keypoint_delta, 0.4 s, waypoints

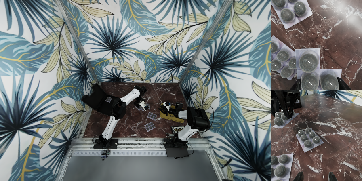R 277 832 424, -83 32 46, 50 5 87, 34. L 63 819 425, 15 97 -21, -77 -2 -64, 50. Camera 900, 1 78 62, 100 -2 0

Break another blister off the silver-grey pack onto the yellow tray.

R364507528486464405440461410 L500501499502500503495501497
